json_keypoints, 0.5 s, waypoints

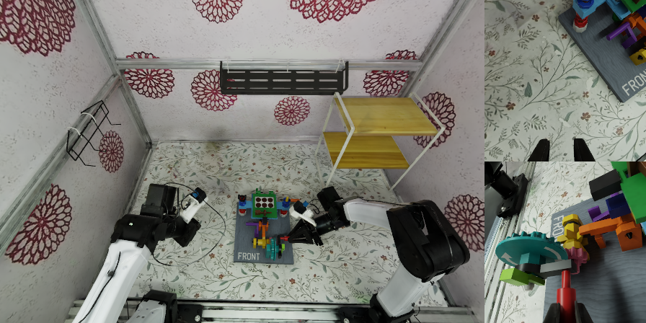R 227 -81 77, -23 87 -44, 88 -1 -48, 14. L 219 232 186, 42 -32 -85, -61 -79 0, 18. Camera -74 76 833, 65 2 -76, 2 -100 -1
{"right": {"points": [254.1, -184.7, 130.2, 211.7, -80.3, 85.4, 241.6, -80.8, 69.1]}, "left": {"points": [168.5, 270.7, 287.8, 207.3, 217.1, 185.9, 230.6, 247.3, 186.0]}}

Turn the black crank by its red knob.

{"right": {"points": [250.1, -183.3, 114.6, 211.1, -80.8, 64.9, 228.3, -81.1, 54.8]}, "left": {"points": [168.6, 270.8, 288.0, 207.8, 217.7, 186.1, 230.5, 247.0, 186.2]}}
